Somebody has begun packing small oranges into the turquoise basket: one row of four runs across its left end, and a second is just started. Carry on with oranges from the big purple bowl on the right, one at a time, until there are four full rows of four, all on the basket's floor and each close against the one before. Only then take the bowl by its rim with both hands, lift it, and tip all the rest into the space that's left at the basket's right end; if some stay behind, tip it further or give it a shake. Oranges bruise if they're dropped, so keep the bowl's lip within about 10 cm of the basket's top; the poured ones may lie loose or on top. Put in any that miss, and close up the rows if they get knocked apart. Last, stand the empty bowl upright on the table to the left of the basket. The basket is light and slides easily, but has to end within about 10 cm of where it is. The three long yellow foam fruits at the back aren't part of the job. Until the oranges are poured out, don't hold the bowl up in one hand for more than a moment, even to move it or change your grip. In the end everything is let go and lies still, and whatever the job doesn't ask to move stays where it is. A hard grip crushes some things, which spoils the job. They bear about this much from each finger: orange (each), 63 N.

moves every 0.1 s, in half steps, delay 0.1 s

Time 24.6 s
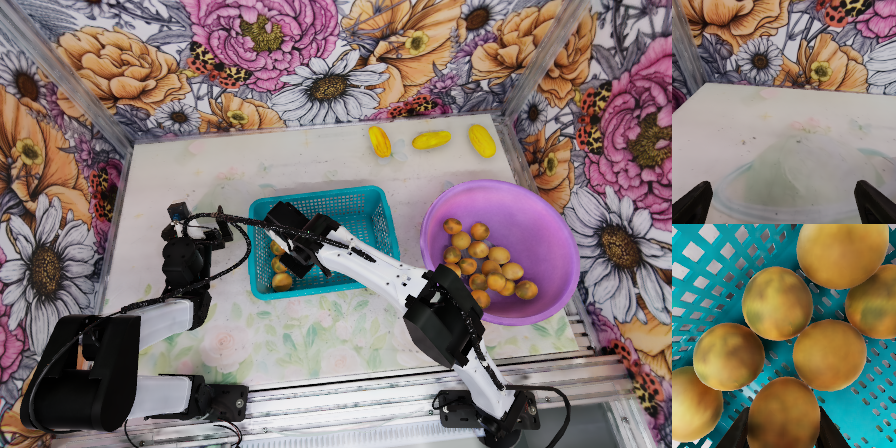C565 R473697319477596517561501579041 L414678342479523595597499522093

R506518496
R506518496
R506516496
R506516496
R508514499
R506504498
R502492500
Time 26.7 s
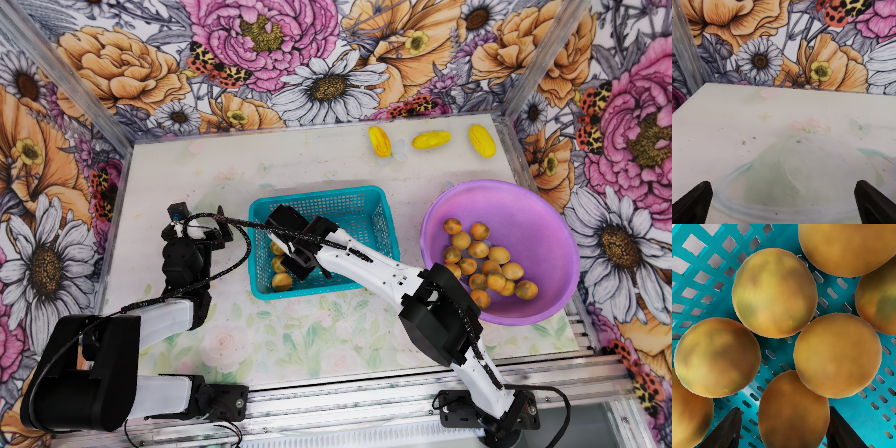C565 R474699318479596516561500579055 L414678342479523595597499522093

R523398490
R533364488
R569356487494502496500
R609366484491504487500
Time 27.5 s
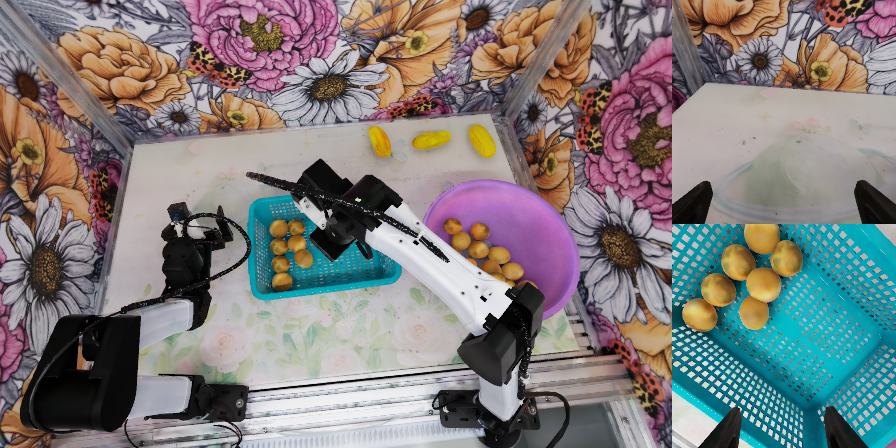C565 R501664319484597517567498574055 L414678342479523595597499522093

R687510465470500468500
R683506467470500470500
R683502469472498470500
R683500467470498470500
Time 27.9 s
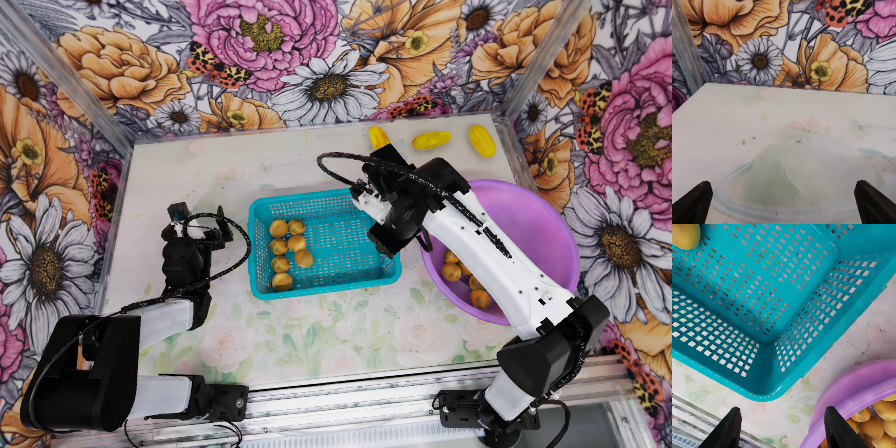C565 R530662318496600508572498569055 L414678342479523595597499522093

R683504465470498470500
R683510461468498470500
R682524453466496469500
R680534449466496469500
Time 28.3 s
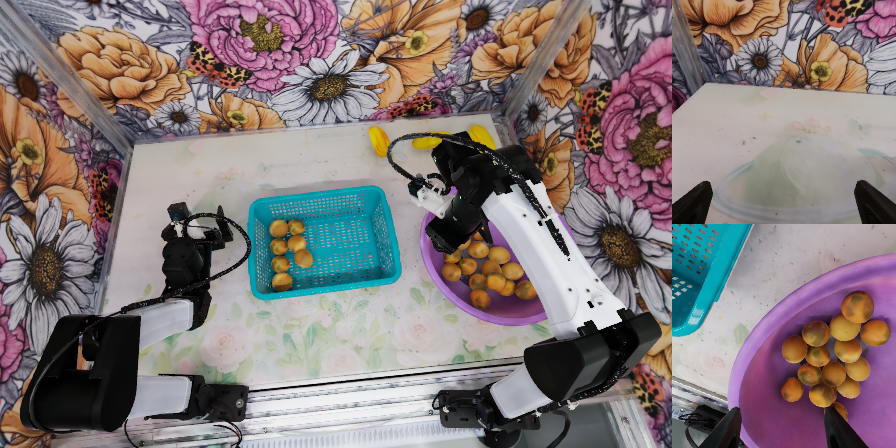C565 R559660317508600500576494565055 L414678342479523595597499522093

R673550442466494469500
R667562442466494471500
R640566448470494476500
R619564459475492480500
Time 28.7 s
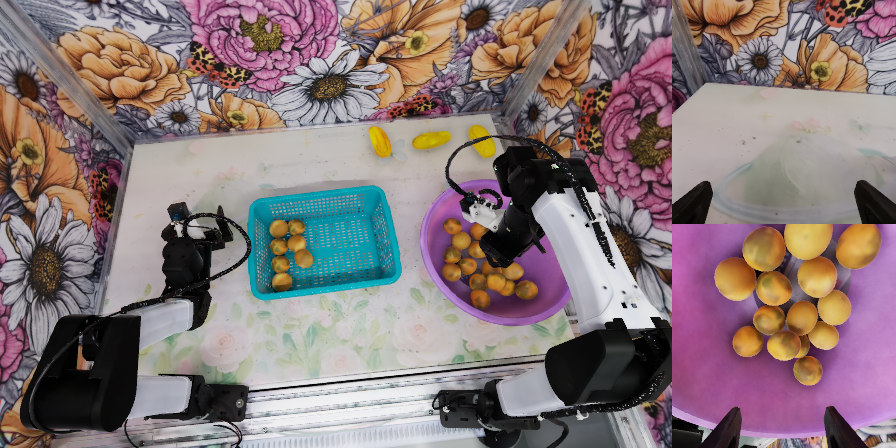C565 R586668309520597487579492561055 L414678342479523595597499522093

R582550470481490485500
R558536478485490489500
R531522486488490493500
R515516487488492495500
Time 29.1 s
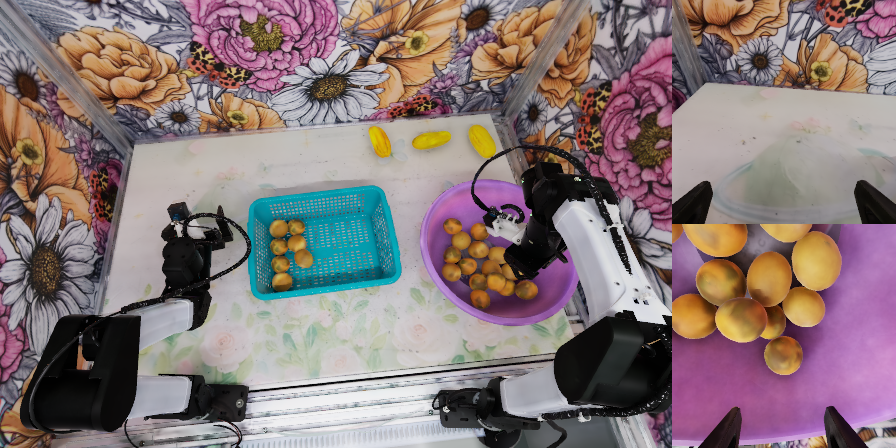C565 R597673307526595484577489562055 L414678342479523595597499522093

R507514482486494497500
R505514480486496499500
R503514480484496499500
R504514478484496501500
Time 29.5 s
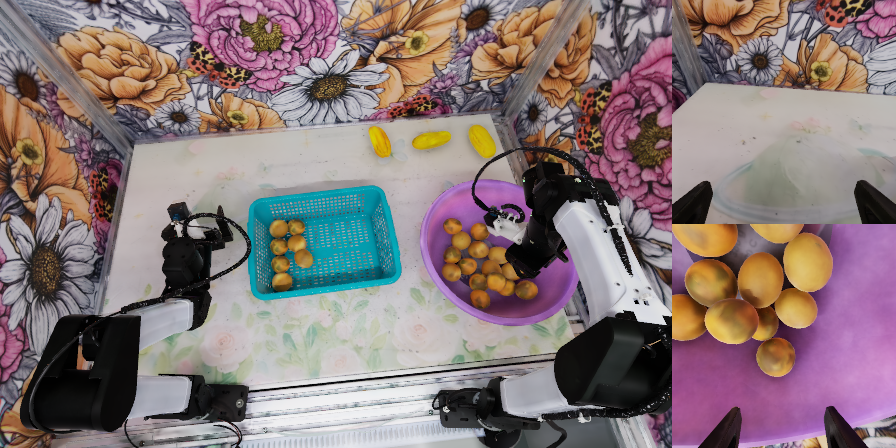C565 R597673307527595485576488564055 L414678342479523595597499522093

R503512480486496501500
R501510482486498501500
R501508486490498501500
R501506492492500499500
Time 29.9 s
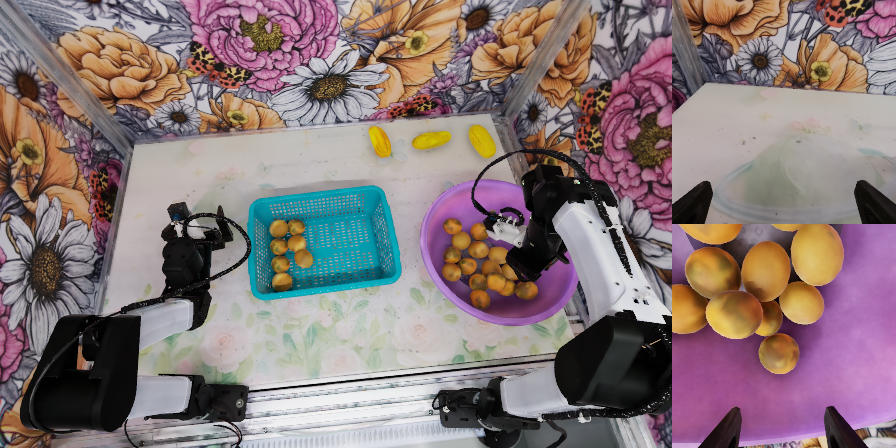C565 R598674305528594482575490565055 L414678342479523595597499522093

R500508496
R500506498
hold
hold
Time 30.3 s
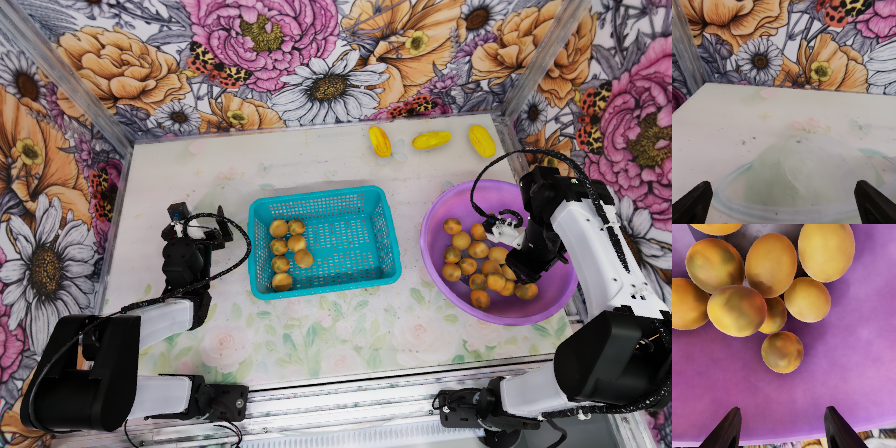C565 R598675304528594479575492565055 L414678342479523595597499522093

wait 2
R504520496
R511542493
R519568489
R528578496508500501500
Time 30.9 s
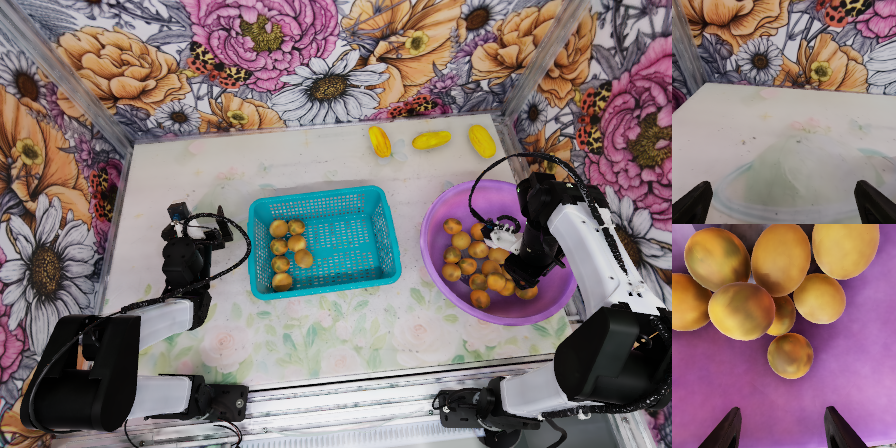C565 R599681300527593474576496565055 L414678342479523595597499522093

R528568506512498499500
R523554516514496499500
R518540523516496497500
R513538511510496501500
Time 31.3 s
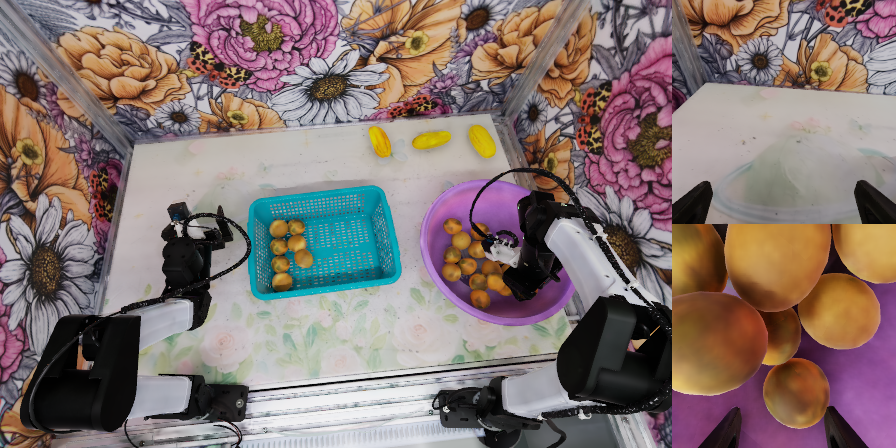C565 R603690300528593477576493564055 L414678342479523595597499522093

R506526504506498502500
R500516502
R496508500
R496506500
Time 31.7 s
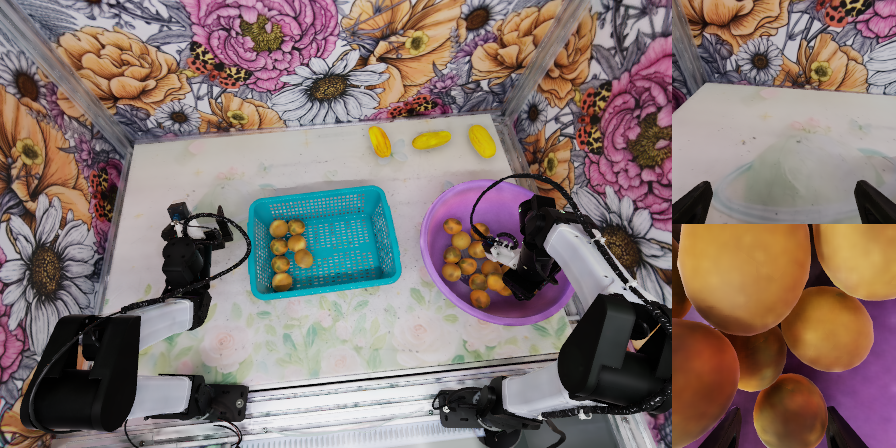C565 R604693300529593479576491564055 L414678342479523595597499522093

R496504500
R496504500
R496504500
R496504500
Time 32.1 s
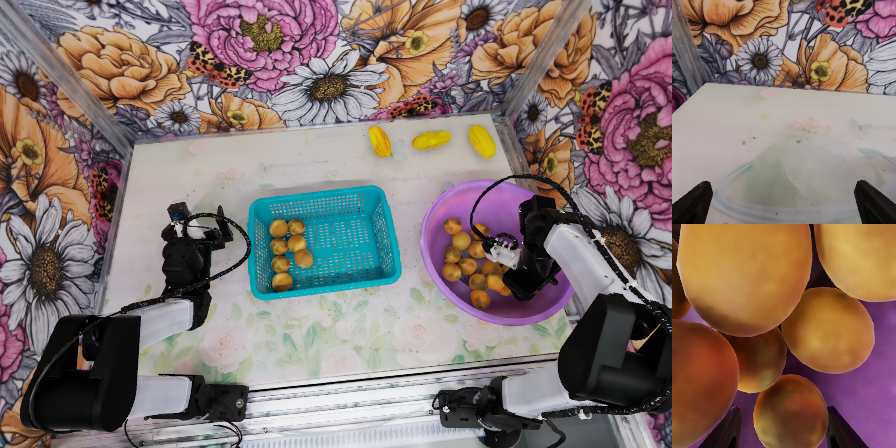C565 R604693300529594479576491565055 L414678342479523595597499522093

R496502500
hold
hold
R498500500500500502495
R498500500500500502495
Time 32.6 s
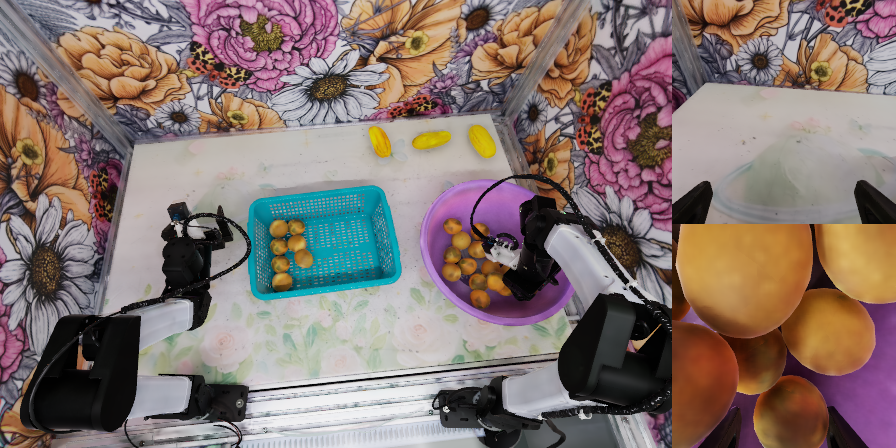C565 R604694300529594480576491565054 L414678342479523595597499522093

R496500498500500502492
R496500498500500502492
R498500496498500500492
R500498496498500500492
